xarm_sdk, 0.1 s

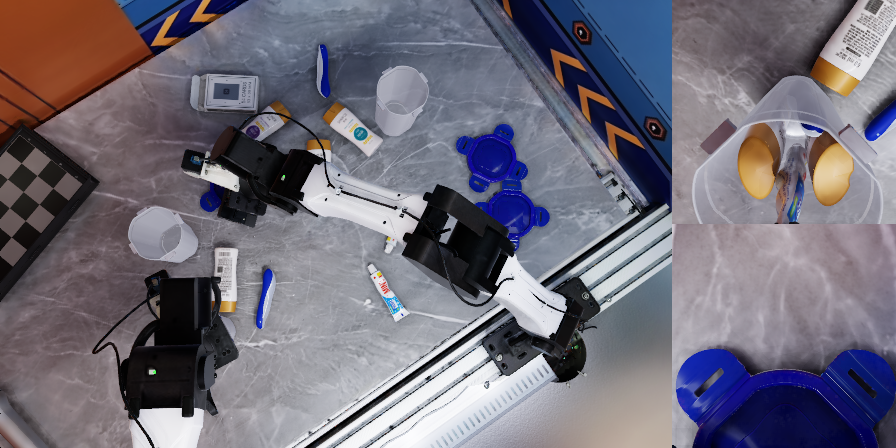R 491 -7 27, 41 38 -83, 69 -72 1, 92. L 281 156 154, 12 8 -99, -10 -99 -9, 2. Camera 216 -34 1023, 12 -8 -99, -56 -83 0
right.set_servo_cartesian([491.0, -7.2, 26.9, 179.3, -33.5, 44.0])
right.set_gripper_position(844)
left.set_servo_cartesian([280.9, 156.3, 154.5, -175.0, -6.5, -6.3])
left.set_gripper_position(16)

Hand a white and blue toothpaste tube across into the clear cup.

right.set_servo_cartesian([487.9, -7.4, 18.9, 180.0, -33.2, 43.8])
right.set_gripper_position(847)
left.set_servo_cartesian([279.2, 157.3, 140.9, -175.2, -5.5, -6.9])
left.set_gripper_position(0)
